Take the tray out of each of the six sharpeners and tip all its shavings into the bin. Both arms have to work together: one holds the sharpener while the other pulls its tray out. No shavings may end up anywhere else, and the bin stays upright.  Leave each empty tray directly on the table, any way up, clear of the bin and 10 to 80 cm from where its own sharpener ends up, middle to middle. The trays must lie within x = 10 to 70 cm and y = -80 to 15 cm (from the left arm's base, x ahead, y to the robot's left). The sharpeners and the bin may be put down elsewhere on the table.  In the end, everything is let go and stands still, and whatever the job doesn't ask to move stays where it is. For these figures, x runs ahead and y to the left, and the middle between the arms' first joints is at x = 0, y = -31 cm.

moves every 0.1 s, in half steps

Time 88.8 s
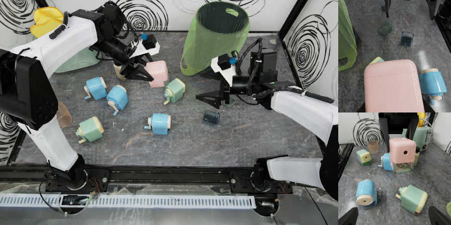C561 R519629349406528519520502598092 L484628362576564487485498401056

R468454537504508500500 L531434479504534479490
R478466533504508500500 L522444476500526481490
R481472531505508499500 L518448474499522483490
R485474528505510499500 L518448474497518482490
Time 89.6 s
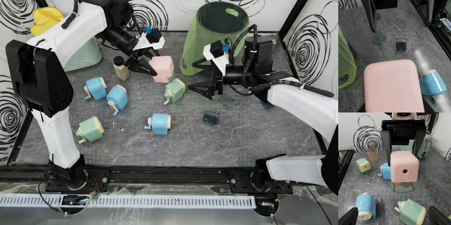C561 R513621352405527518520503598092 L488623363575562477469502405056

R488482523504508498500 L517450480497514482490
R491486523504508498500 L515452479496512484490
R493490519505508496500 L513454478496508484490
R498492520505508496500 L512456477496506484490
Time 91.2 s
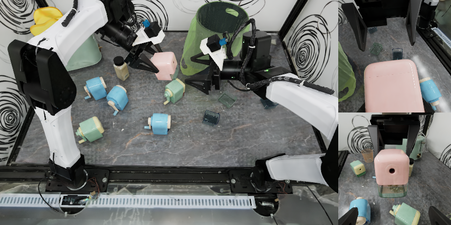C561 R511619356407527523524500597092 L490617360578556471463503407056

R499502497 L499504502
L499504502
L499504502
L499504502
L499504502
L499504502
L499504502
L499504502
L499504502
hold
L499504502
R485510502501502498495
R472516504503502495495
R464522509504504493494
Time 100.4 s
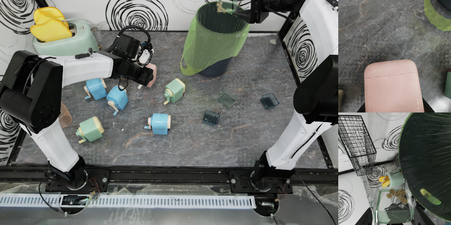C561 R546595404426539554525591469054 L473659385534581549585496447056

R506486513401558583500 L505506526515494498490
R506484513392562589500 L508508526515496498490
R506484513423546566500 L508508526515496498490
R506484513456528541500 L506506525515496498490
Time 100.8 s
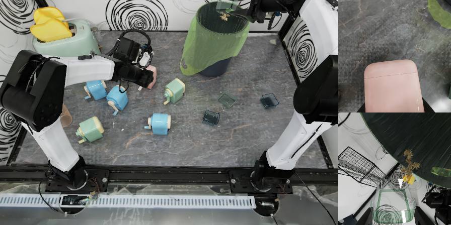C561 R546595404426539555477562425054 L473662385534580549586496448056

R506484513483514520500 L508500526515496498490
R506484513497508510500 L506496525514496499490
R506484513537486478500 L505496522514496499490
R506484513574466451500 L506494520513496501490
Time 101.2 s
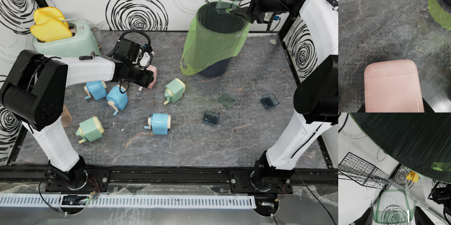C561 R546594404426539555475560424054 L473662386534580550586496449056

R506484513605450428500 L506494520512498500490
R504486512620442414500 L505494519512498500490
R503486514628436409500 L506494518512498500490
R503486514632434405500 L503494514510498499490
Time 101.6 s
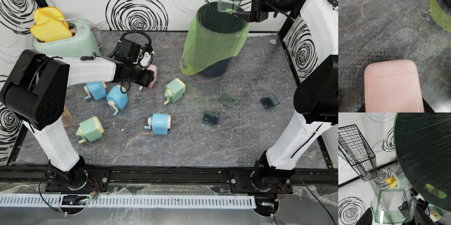C561 R547595404426539555519590461054 L474663387533578553586498449056

R504486512634434403500 L504494509507498500490
R503488511635434401500 L502494508
R503488511602450428500 L501496505
R503488511568468453500 L501496503
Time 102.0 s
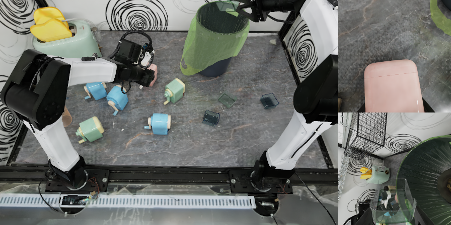C561 R547595404426540554556581518054 L474662388533577555586499450056

R503488511542482474500
R503488511527490486500
R503488511520494491500
R503488511516496493500
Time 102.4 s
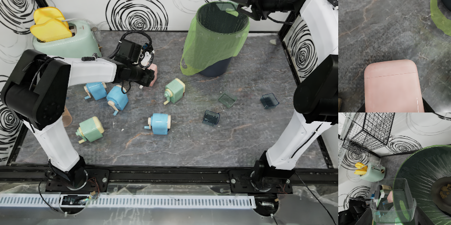C561 R547595404426540554561574529054 L474662388533577555586499450056

R504488509512496496500
R502490508508498498500
R501494505
hold
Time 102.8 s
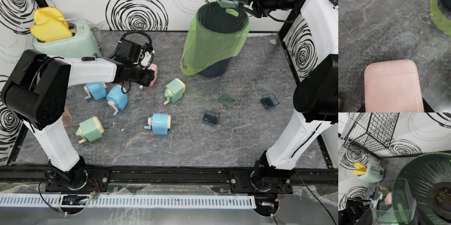C561 R547593406426539555562571533054 L474662388533577555587499450056

hold
hold
hold
R502504480501496498500 L500502500
R507508465505494496500 L500506500
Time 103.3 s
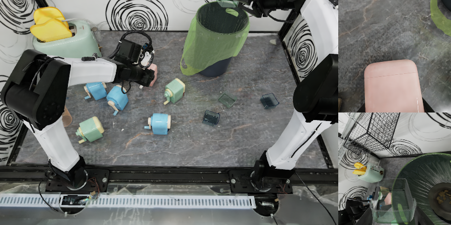C561 R548594405426539555562571534054 L474662388533577555587499450056

R514514438510490492500 L500506500500500500523
R518512413512488488500 L500506500500500500523
R517498398520484486500 L500506500500500500517
R513492393523480486500 L499508497
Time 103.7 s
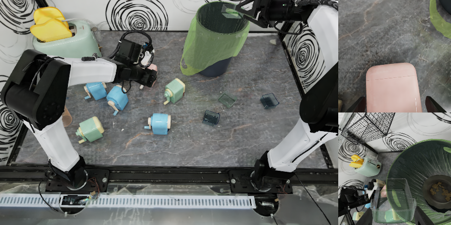C561 R552597396426540554564566540054 L474662389533576556587499450077

R513502391518480485500 L498482496
R511514392515480486500 L498454496
R510522399511480486500 L499428486497504501515
R507520404510480487500 L502400478500506500515
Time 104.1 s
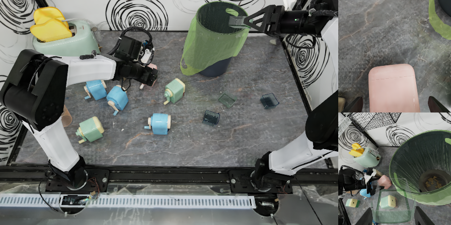C561 R556598383425541553566556551054 L474658388533577555587499450088

R502516415508482491500 L502398471501508498508
R502522408508482491500 L507418450498524499500
R504524397509480489500 L508446432496538502500
R506528389510480487500 L510470410493552503500
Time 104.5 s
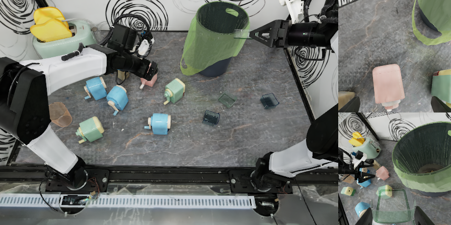C561 R559601373425543551566547558054 L475644384539575554582499442091

R504528385510478487500 L511480397493558503500
R501538386510476487500 L512490388493562503500
R497544389510474487500 L512496383493564503500
R495554392512474488500 L514494384493564503500
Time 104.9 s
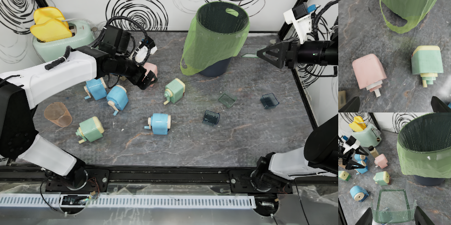C561 R564607360426546548565535567054 L477641371551575542564499423091

R493556395512474488500 L513494382495564501500
R491562403512474491500 L514492380495564501500
R488564411513474489500 L515492376496566500500
R487572422512474491500 L514494377495566501500
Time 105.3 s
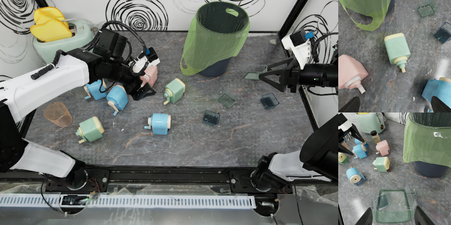C561 R566617349425549545561523576054 L479638357560576527541500409091

R485574428512476488500 L513496379495566501500
R486580438512476488500 L511502385493566500500
R488584443510478487500 L510506391493566500500
R488586451511478486500 L510518399492554498500
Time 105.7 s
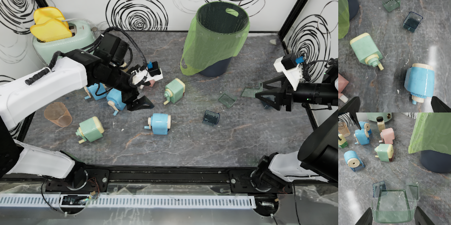C561 R566628343424550542555514582054 L481638346563577511517500401091

R490588454511480486500 L515528402492544498500
R493590458512480484500 L514540422493530496500
R492588463511480486500 L513540444495520497500
R491566469506484490500 L509524470499512495500
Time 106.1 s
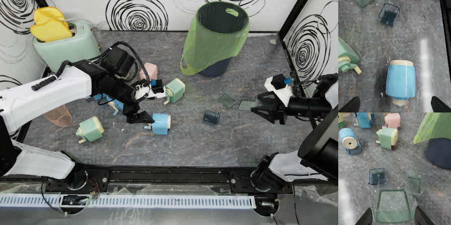C561 R567643339425553540547500588054 L484645335563578498501497400091

R491558473500488496500 L508506484500508493500
R491550473496494500500 L504498486499506495500
R487550471491496504500 L502498485498506496500
R485544470490498505500 L500500481495506497500
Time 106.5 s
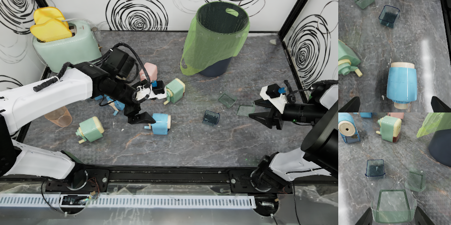C561 R568650339426555539544495590054 L485646336564577499500499400091

R486532473490498505500 L498500480495506497500
R483528474489500507500 L498500480495506497500
R483524474488500509500 L498500485497504498500
R480524471485500510500 L499498490
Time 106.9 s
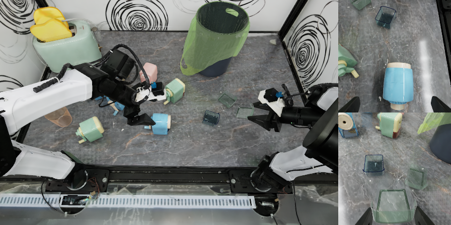C561 R568654339427555540543493590054 L485646334565576497498497400091

R482524472485500510500 L498498492
R480524471485500510500 L499500495
R480522471485500510500
R480516471485500510500
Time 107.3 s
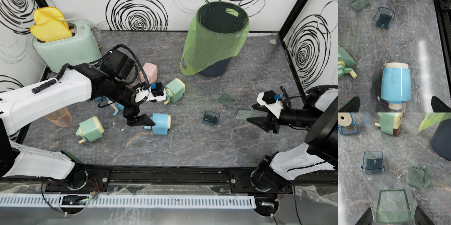C561 R569657339427555540543493590054 L484646333565576496498497400091

R480510471485500510500
R478506470485500510500
R476506469484500511500
R481502474485500510500
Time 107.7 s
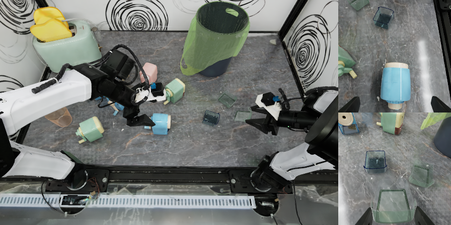C561 R567658337426555539543495590054 L484646333565576496498497400091

R485498482489500507500
R491496488492500505500
R494498491495500504500
R496498495
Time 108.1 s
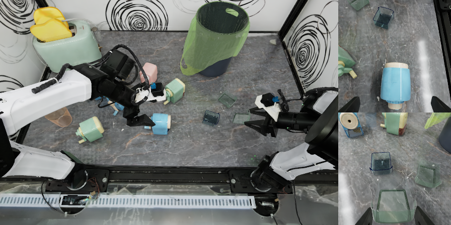C561 R566658335424554536543501590054 L484646333565576496498497400091

hold
hold
hold
hold
R501518503 L506522501500502500500
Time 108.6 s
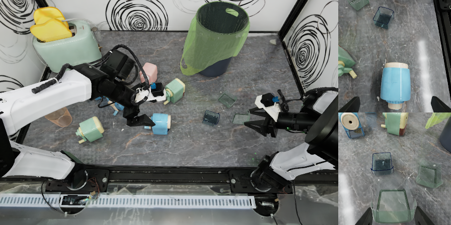C561 R566658335424554536543501590054 L484646333565576496498497400091

R501538503 L512544500500504500500
R502552504 L516562500500506500500
R505554508 L520564505501506498500
R509546512506500494500 L523554512504506498500
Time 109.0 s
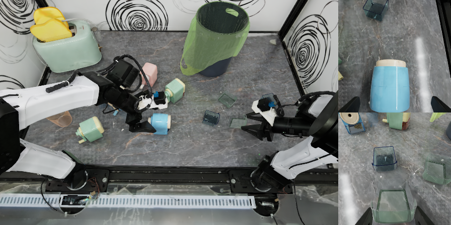C561 R565665333423554535543504590054 L485655331563577492495494400091

R511532513508500495500 L521530515508504495500
R509528512506500494500 L518522516508504495500
R505526510 L515520514508502495500
R506528509 L513526510
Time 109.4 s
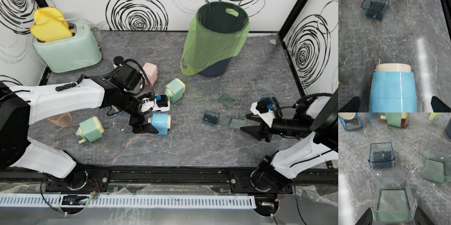C561 R565667334423553536544501590054 L487659332564576493494496400091

R508530507 L512528507
R509530505 L511524509
R507532504 L512522512
R507532504499498495500 L510522511
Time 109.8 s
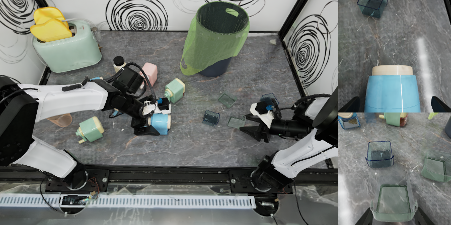C561 R565669335423552538544501590054 L488662331565576493492497400091

R506532501499498495500 L509522508
R509530501498498492500 L506516509
R507526500498498492500 L505510508
R505522499498498492500 L504508509
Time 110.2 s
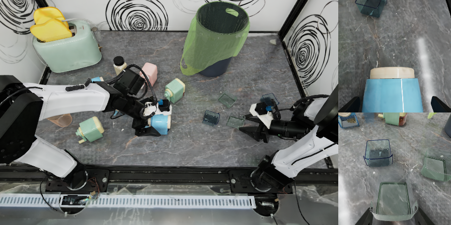C561 R565670335423551538544500590054 L489664331565576493492497400091

R505520499498498492500 L502508508
R505520499495498492518 L503508507499498502460
R507520497495498492518 L501508505499498502460
R504514500498498496512 L501508505499498502467
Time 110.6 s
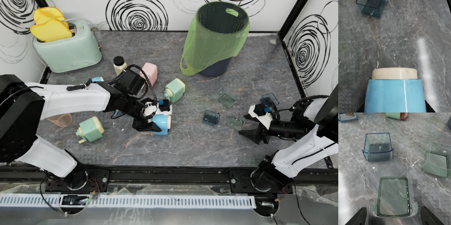C561 R566673335425555537544500590071 L489664332565575493492497400057

R502504501 L500504504499498502484
L500504504499498502484
R498496503 L500504504499498502484
R498494503 L498504503
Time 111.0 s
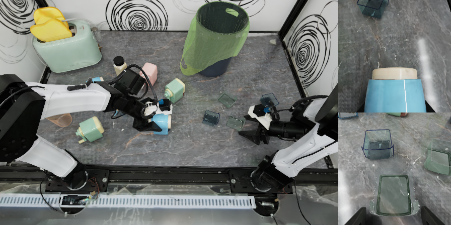C561 R566674335425555536543500590072 L490664332566575493492497400057

R498494503 L498504503
R499496502 L497504501
R499496502 L497504501
R499496502 L496504502
R499496502 L496504502
R499496502 L497504501
R499496502 L497504501
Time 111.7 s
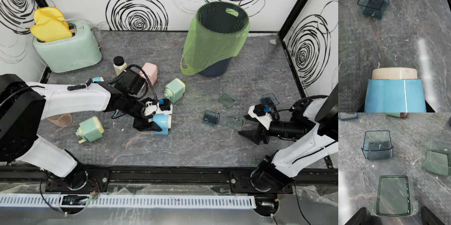C561 R566673335425555536544500590072 L490664332566575493493497400057

L497504501
L497504501
L497504501
L497504501
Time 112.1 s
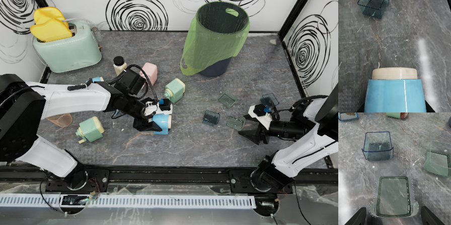C561 R566673335424554537544500590072 L490664332566575493493497400057

R503474499 L497478501499500495490
R504448500 L499452502499500486490
R486412508502498501521 L500410504498500473490
R467390513504496505521 L504370505497502458490
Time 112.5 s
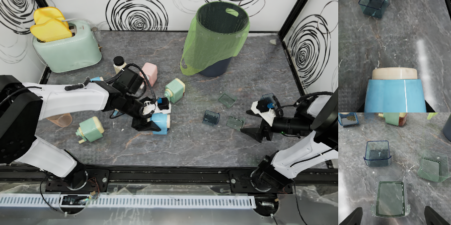C561 R566665336424554537542497591086 L488662332568573493494495400057

R448404513500494512511 L513352524500506458490
R439428512494496517500 L523354540503514464490
R442452514491498518500 L524372545502518473490
R448458520493500515500 L517392541500522481490
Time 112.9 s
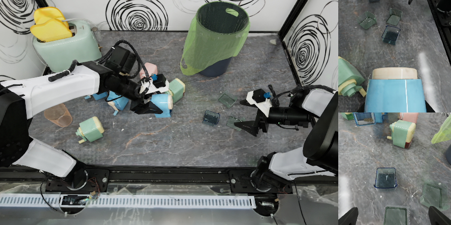C561 R556654337419549532536500593092 L491643341576564493493498400057

R453458528500500512500 L512408535497522486490
R457458532503502511500 L508412533497522486490
R458456535505502510500 L507408535498522487490
R457456537505502510500 L506404536499522486490
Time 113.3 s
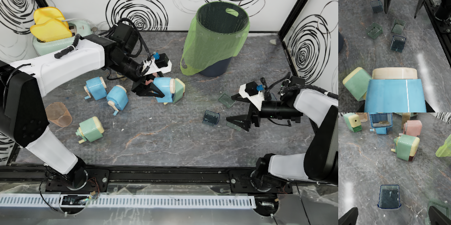C561 R548649340416545528533503594092 L493634351576563487486497401057

R457456537508500510500 L505404534497522486490
R447450541509500512500 L503408530497522486490
R440444545509498512500 L502410524497522486490
R433438548511498513500 L498432503494518487490
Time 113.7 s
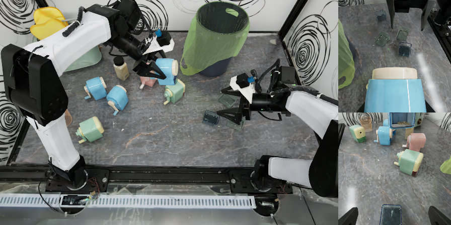C561 R538643343412541524528505596092 L495624362576563483479498402057

R432436550512498514500 L496450484494512487490
R456444546513502513500 L494464471493510489490
R457438549516502512500 L498466476496508488490
R451432550516502512500 L501464482498506487490
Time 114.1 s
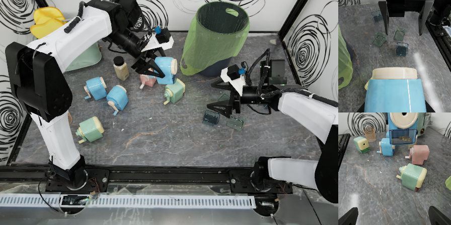C561 R529638346409535521525507597092 L494623360575563479476495403057

R449434546519500511500 L504462486499506486490
R447430549518502509500 L503464490501504487490
R453432551516506508500 L501468494502502489490
R454430549517506506500 L499476497502500492490
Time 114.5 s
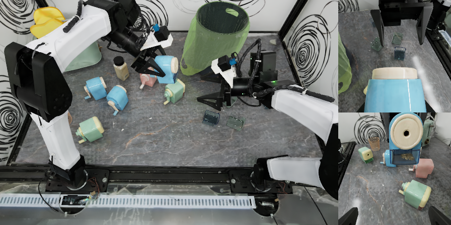C561 R520631348406531517520507598092 L494621359577559477474495403057

R462436547517508506500 L499484497
R475448541517510503500 L499486497
R479452539515510502500 L499488497
R481454535515510502500 L498492499
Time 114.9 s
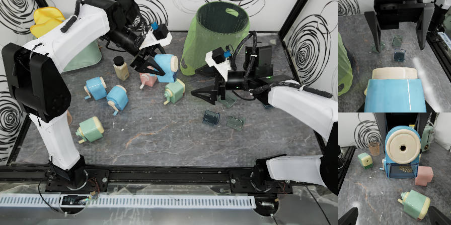C561 R515627351406530517519507598092 L494619359578558477474497403057

R480454532515510502500
R484456530515510502500
R487458529515510502500 L500506500
R486458531518508501500 L500506500
